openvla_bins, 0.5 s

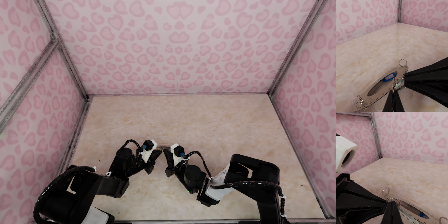R -7 173 832, -59 -59 55, 81 -37 46, 1. L -38 181 856, 75 -30 58, 63 58 -51, 2. Camera 879, -1 -64 -77

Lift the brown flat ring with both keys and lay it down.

131 127 129 118 104 145 0 128 128 128 128 128 128 0
